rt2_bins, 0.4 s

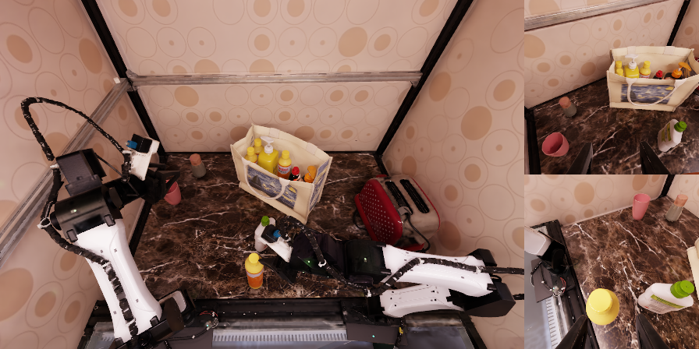R 101 43 275, 35 75 -56, 90 -43 0, 46. L 255 296 434, 79 -46 -40, -50 -86 0, 45. Camera -129 60 881, 64 -1 -77, -1 -100 0

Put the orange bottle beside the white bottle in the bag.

0 122 130 124 128 129 131 127 128 128 128 128 128 128 134
